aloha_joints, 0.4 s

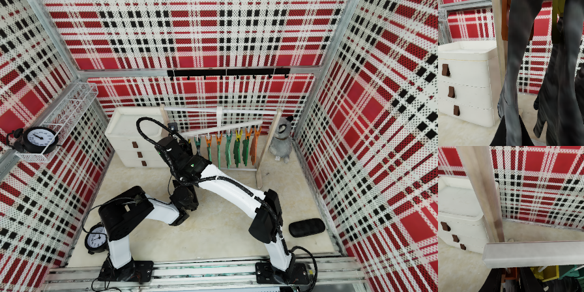R joints 59 115 117 -29 41 18, 386 108 332, 91 22 -35, 24 -97 1, 19. L joints -49 109 41 84 -67 16, 372 111 200, 94 32 10, 32 -95 -2, 5. Camera -122 -62 885, 67 1 -75, 1 -100 0
[-0.852, 1.896, 0.710, 1.465, -1.167, 0.275, 0.06, 1.025, 2.014, 2.050, -0.511, 0.723, 0.308, 0.21]

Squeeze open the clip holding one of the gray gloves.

[-0.852, 1.896, 0.710, 1.465, -1.167, 0.275, 0.00, 1.032, 2.020, 2.040, -0.508, 0.720, 0.311, 0.05]
